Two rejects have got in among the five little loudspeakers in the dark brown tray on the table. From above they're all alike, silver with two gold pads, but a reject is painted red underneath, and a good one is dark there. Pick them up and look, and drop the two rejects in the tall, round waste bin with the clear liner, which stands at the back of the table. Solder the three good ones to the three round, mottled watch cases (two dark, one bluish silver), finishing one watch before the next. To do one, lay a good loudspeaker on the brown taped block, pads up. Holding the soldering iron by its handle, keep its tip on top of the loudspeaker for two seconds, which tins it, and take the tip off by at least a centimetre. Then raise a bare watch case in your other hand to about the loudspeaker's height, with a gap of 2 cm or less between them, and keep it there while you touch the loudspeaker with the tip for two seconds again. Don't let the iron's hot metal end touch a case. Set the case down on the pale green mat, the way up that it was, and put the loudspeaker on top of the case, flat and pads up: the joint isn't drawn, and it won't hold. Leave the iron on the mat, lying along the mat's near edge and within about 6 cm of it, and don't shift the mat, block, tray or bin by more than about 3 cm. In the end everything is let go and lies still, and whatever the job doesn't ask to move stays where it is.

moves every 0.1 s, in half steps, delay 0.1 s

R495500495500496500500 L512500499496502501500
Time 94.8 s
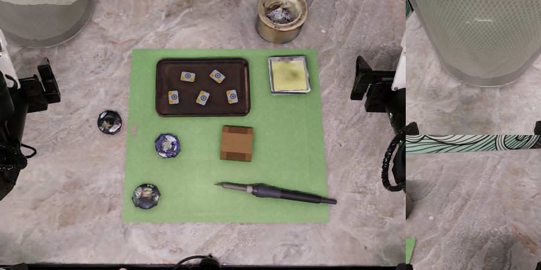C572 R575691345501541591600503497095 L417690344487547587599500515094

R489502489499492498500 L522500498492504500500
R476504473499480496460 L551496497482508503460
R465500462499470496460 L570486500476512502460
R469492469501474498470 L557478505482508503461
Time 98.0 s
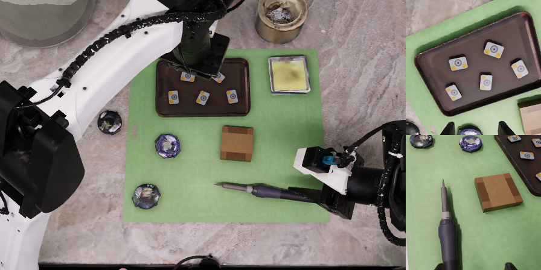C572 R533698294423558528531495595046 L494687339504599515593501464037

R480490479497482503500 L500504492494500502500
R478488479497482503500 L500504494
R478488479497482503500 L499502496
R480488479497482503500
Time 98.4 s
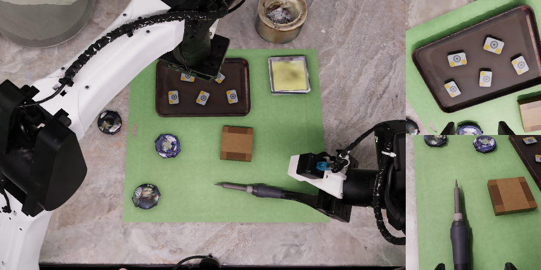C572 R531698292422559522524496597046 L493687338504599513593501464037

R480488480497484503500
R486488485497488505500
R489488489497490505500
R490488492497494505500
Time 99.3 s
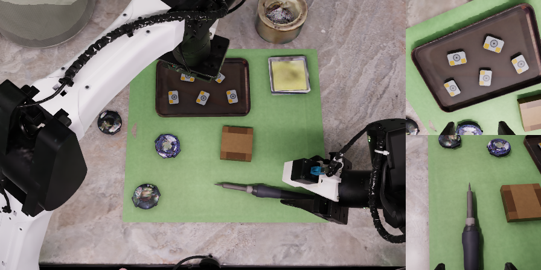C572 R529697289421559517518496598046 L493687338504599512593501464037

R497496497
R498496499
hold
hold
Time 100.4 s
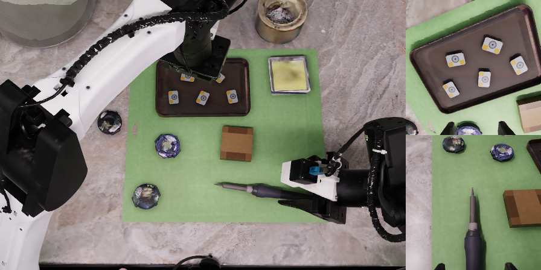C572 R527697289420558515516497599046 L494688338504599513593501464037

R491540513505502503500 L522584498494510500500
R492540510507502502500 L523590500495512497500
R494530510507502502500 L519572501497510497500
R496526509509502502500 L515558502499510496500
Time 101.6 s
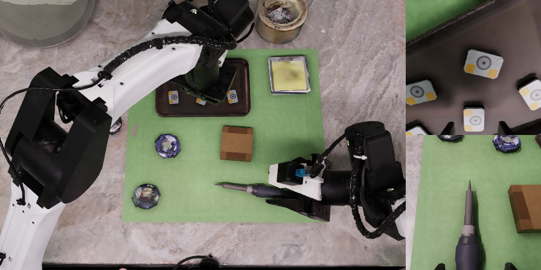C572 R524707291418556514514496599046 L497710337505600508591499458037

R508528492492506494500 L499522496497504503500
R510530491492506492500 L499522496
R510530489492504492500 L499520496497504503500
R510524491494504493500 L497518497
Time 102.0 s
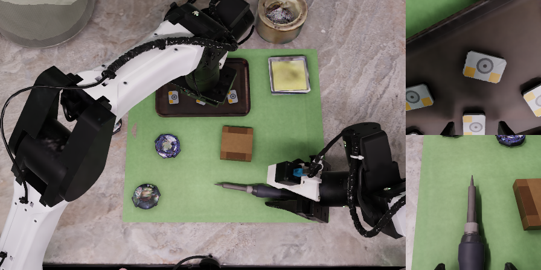C572 R524709290419557512514500599046 L497711336504600507591499458037

R509520494496504493500 L497516495
R509518495498504494500 L497512497
R509518495498504494500 L497510497
R509518495498504494500 L497508497
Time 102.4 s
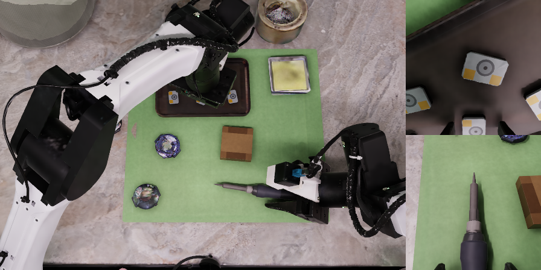C572 R524710290419558511514500599046 L497712336503600506591500458037

R509516495497504495500 L497508497
R508510498 L497506497
R504506499 L498504499
R504504499 L498504499
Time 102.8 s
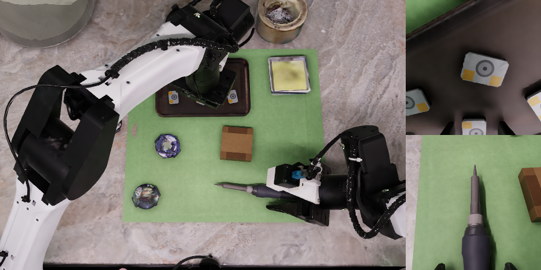C572 R524711290420559512515501599046 L497713336503600506590500457037

R504504499 L498504499
R504504499 L498504499
R504504499 L499504498
R502504499 L499504498
R502504499 L499504498
R502504499
R502504499
R502504499
R502504499
R502504499 L500506500
L500506500
R501502498499500498460 L499506498498498501473
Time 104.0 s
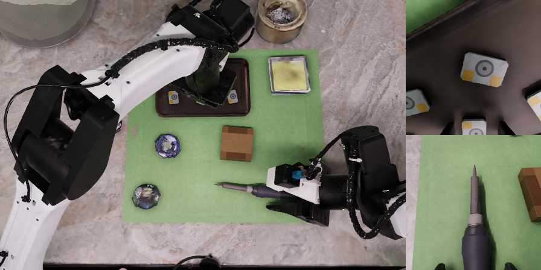C572 R524711290420559512515501599046 L497713336503600506590500457037

R501502498499500498460 L499506498498498501473
R502504499499500498474 L499506498498498499486
R503500497499500498483 L499506498498500501494
R503500497499500498483 L499506498498500501494
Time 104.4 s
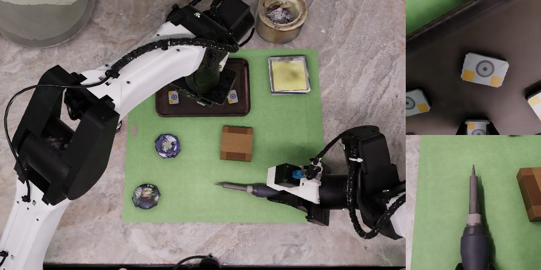C572 R524711290420559512516501599018 L497713336503600506590500457017

R503500497499500498483 L499506498498500501494
R499486502506500500490 L502492499501500498504
R496470509513500503490 L503478503503500495500
R494450518522500506490 L506458507508500492500
R488432526530498513490 L509438510511500489500
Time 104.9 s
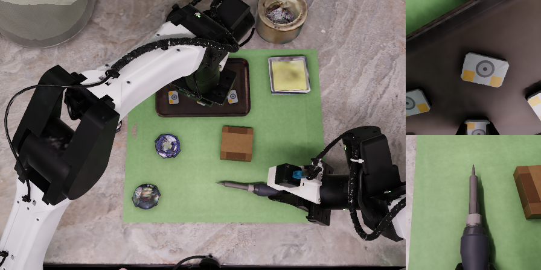C572 R525710291421560515517498598018 L497713336503600506590500457017

R496426530516502514490 L512424507513498478500
R506430529497508513490 L514410507512496468500
R523436546480514512490 L521392503513496455500
R532436558473516514490 L532376510517494446500
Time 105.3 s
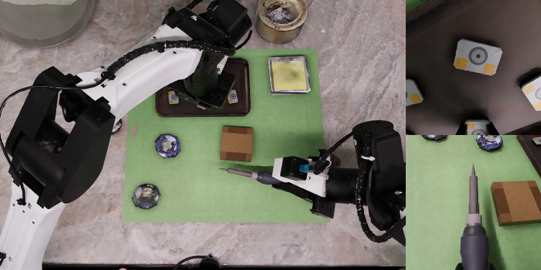C572 R527704295422558523523493597018 L497712333507600504590495456017

R523450539477510514490 L530384519519494454500
R523458531473508516490 L534382520520494451500
R527458530469508517490 L537386515519494447500
R518456530476504517490 L527398509517494454500
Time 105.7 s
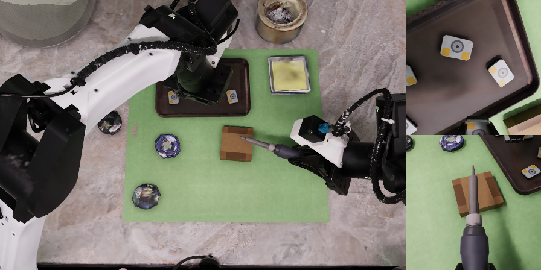C572 R534699304424561524536507593018 L500703332525597506589479458017

R524448541477508516490 L530388513518492452500
R525448539474510517490 L536380517521492447500
R518452530479506516490 L531390515519494454500
R525450539477510516490 L529390517519494456500
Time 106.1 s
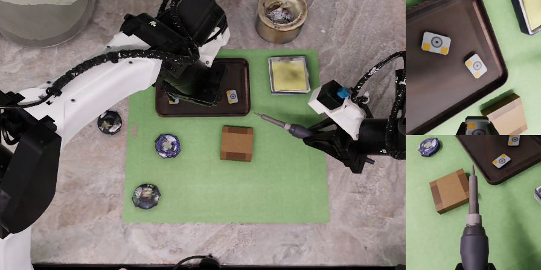C572 R541696313426563523545521587018 L503698330540591507585465461017

R525448541474512517490 L527392517520494457500
R518452537480510518490 L521402515517496464500
R524448541478514518490 L519406516518496468500
R522450536476514519490 L518410520519496472500
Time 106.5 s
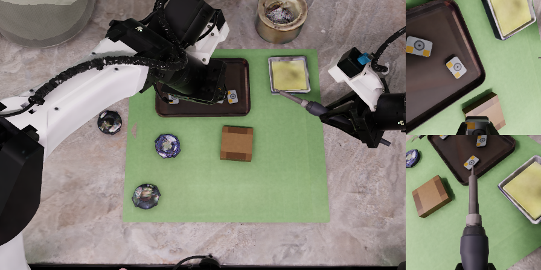C572 R547693321427565522552532579018 L505693330551586508581455463017

R518452535478512518490 L513416517518496474500
R517454533482512517490 L509418518519498478500
R511456526482510517490 L507422517518498481500
R509458525484510517490 L505422517518498483500
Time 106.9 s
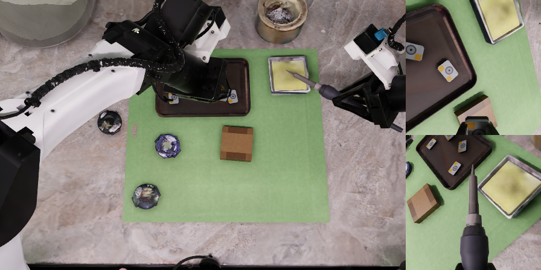C572 R552691327428566520557541571018 L506692330555583508579451464017

R506460521488508516490 L505424517519498485500
R502462516492506515490 L505424517519498485500
R500462515493506514490 L504430515517498485500
R502464516495506514490 L505448511514498490500
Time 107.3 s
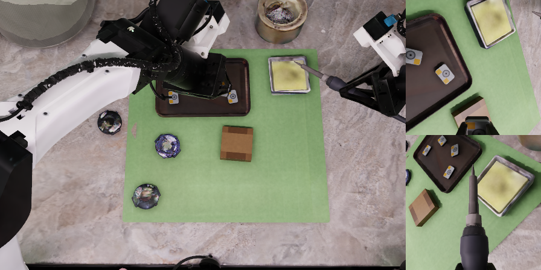C572 R555689330428567518560548564018 L506687331558581512578450462017

R503464518495506514490 L503472505507500494500
R501464518497504513490 L502494501
R498464517499504513490 L500506500
R498466517499504513490 L500506500
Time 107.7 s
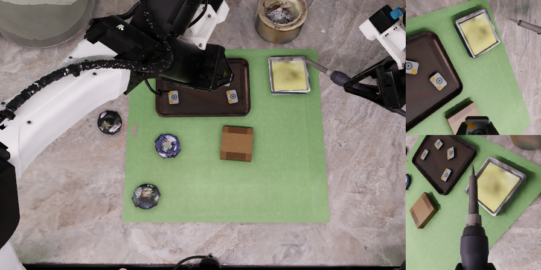C572 R557688332428567517561551560018 L507681332561578516576448460017

R497466513499502513490 L500506500
R497468511501502512490 L500506500
R494470508503500512490 L500506500
R491470506505500511490 L500506500
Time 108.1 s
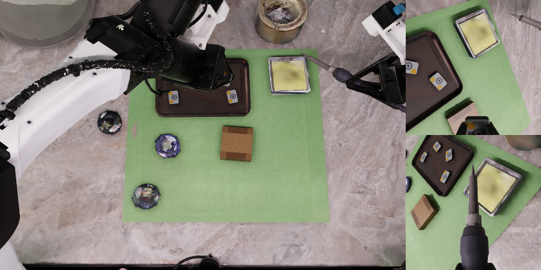C572 R557688333427567517562553558018 L507681332561577516576448460017

R492470508505500511490 L500506500
R492470508505500511490 L500504500
R492472508505500511490 L500504500
R491476506505500509490 L500504500
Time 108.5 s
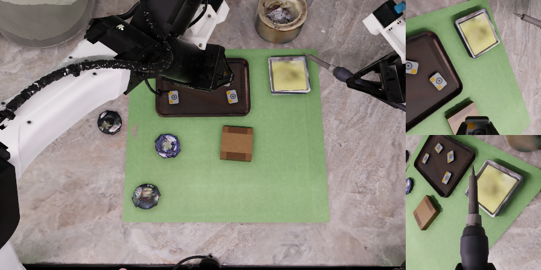C572 R557686333427566517561553558018 L507681332561577516576448460017

R495486503503500505490 L500504500
R496490501
R498494501
R500496500
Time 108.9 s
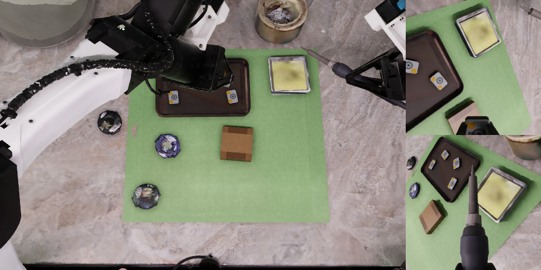C572 R556685334424563518560555559018 L507682332561578515576448460017

hold
hold
hold
hold
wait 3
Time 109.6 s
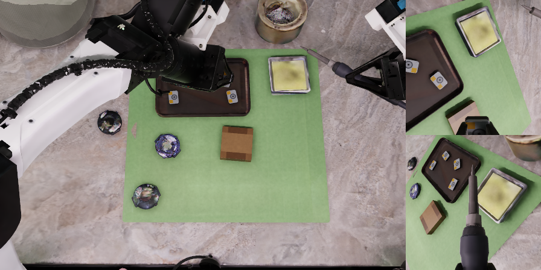C572 R556684334424563518559555559018 L507682332561578515576448460017

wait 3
L501506496499498504500
L502510491498498509500
L505524480496496522500
L505538472492494533500
